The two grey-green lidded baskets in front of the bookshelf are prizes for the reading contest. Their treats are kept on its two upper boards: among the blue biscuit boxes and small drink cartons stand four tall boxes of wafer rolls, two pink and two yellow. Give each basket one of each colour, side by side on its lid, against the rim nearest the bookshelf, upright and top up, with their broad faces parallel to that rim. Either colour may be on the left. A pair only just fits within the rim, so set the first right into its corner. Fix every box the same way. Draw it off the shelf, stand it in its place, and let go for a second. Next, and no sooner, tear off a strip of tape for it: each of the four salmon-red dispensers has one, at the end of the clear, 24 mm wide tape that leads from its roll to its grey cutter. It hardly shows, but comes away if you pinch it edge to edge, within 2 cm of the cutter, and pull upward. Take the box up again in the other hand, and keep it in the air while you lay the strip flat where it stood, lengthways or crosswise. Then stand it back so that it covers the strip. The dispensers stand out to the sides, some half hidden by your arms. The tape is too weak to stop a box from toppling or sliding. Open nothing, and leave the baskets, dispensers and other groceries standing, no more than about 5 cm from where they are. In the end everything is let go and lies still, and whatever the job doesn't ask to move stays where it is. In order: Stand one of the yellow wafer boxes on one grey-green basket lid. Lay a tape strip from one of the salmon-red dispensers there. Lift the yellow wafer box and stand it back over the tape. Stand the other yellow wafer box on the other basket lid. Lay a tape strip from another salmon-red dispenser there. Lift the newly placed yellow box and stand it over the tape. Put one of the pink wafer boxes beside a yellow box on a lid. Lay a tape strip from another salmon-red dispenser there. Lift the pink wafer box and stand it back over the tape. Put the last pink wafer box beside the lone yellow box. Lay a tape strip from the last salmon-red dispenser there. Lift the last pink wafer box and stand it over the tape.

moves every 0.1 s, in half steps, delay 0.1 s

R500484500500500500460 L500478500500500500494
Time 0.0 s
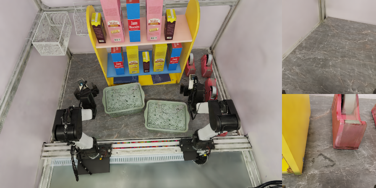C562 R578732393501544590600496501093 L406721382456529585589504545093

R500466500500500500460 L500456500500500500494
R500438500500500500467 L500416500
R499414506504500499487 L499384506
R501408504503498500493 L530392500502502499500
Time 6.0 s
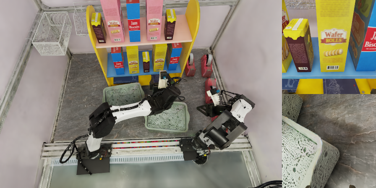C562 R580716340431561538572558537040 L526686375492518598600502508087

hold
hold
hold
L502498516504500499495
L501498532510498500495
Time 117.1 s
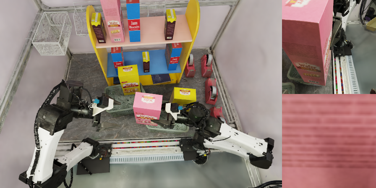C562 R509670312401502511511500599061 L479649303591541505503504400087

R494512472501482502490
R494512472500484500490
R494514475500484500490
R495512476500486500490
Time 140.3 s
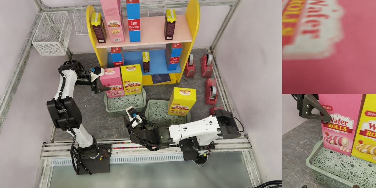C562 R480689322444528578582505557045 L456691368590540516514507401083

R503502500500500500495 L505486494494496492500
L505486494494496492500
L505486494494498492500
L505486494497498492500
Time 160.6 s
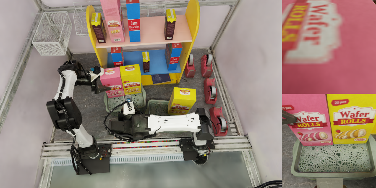C562 R479687331477553582597513518023 L456690367591538516516503401083

hold
hold
hold
L501500502500500500466
L501500502500500500466
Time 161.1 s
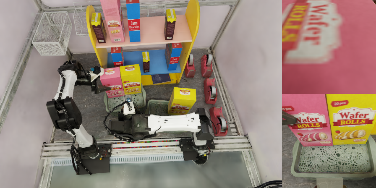C562 R479687331477553582597513518023 L456690367591538516516503401064

L500500500500500500482
L500500500502500499490
L501500502502500499490
L501500502502500499490
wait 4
L500490500
L499482498502500496490
L498470497503500493490
L498458497503500493490
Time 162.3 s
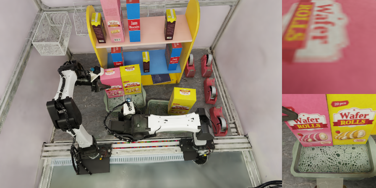C562 R479687331477553582597513518023 L456689367591538516516503401061

L496444495503500493490
L495434494503500493490
R487510517497502500500 L487422489500492493490
R475518533495502496500 L479414485497484492490
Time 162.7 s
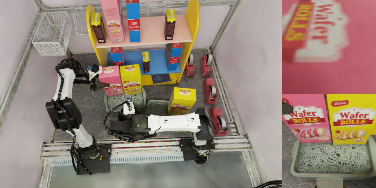C562 R478687332478553582598512518023 L454683368591538518517505402061

R458528548491502494500 L460422482497474492490
R450534561489502495500 L446422480498468494490
R450532554489500498500 L448426479501470494490
R449534552489498498500 L444440484499470496490
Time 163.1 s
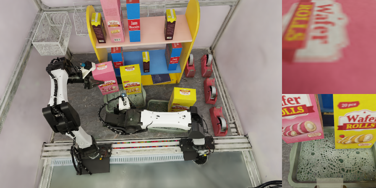C562 R472693341483557580599509515023 L444676367587538532533505406061

R447534553489498498500 L440454489499470496490
R446534554489498498500 L437458491499468496490
R447538560488498497500 L440460499503468498490
R450542561488496497500 L445464506504470499490
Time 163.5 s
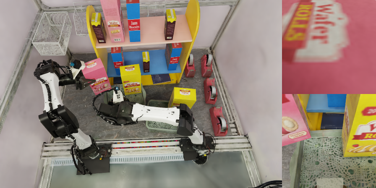C562 R465698350485561578599508513023 L434674368581538544547502412061

R455542557488496497500 L449470512504474499490
R461546558488494497500 L461474521503478498490
R461548558488494497500 L473476527503482498490
R462550557489494498500 L482476530504484499490
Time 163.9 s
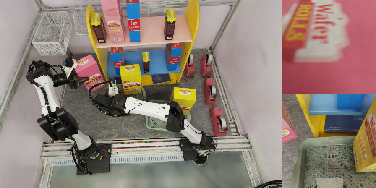C562 R459704360486565575599506513023 L427672371576537554557502418061

R467556556489494498500 L490478520504488499490
R474560549489494498500 L494480509504492499490
R477556539490496500500 L500478500506496501490
R477538526492496503500 L502476496505498504490
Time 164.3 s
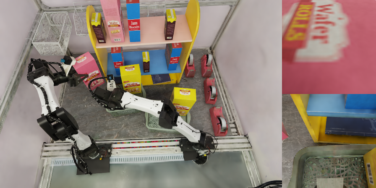C562 R455714369488569571599504513023 L425672374574536557561500421061

R482532513496496505500 L504476495505498504490
R488528504499496506500 L504476495505500504490
R491530501499498506500 L504478495506500505490
R494522502499498506500 L502482496506500505490
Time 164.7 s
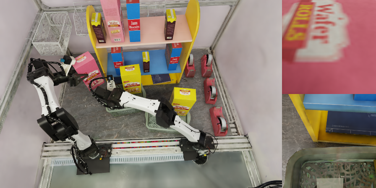C562 R455722370489571569599502514023 L425671374573536557561501421061

R492500503500498510500 L502486496
R492500503500498510500 L500492500
R495498504500500510500
R495496504503500510500
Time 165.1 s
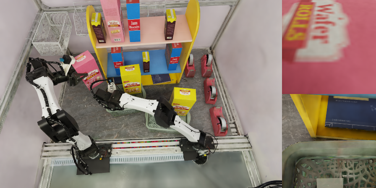C562 R454725370488571569599502515023 L426669373573536558561504421061

R495496504503500510500 L500504500
R498494504501500509500 L500504500
R498494504500500507500 L500504500
R500494503500500507500
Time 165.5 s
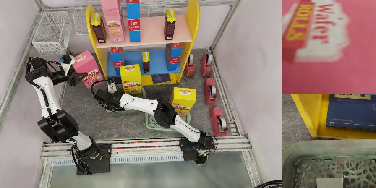C562 R454725370487570570599503515023 L425669373573536558562504421061

R500494503500500507500
R501494502499500506500
R501494502
R501494502
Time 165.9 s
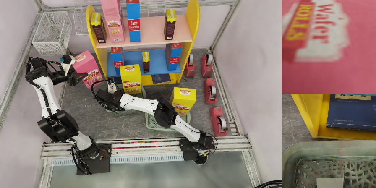C562 R454725370486570570599504515023 L425669373573536558562504421061

R500494500
R500494500
R500496500
R500496500
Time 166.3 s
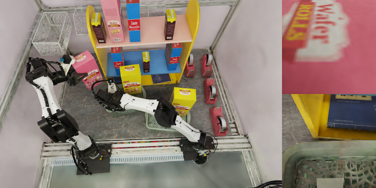C562 R454725371485570570599505515023 L425669373573536558562504421061

R500496500
R501496502
hold
hold
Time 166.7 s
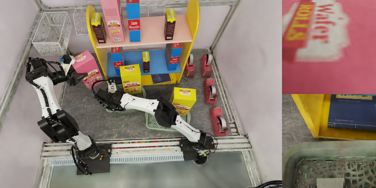C562 R454725371485571569599506516023 L425669373573536558562504421061

hold
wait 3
R500496500501500502514
R500498500500500500509
hold
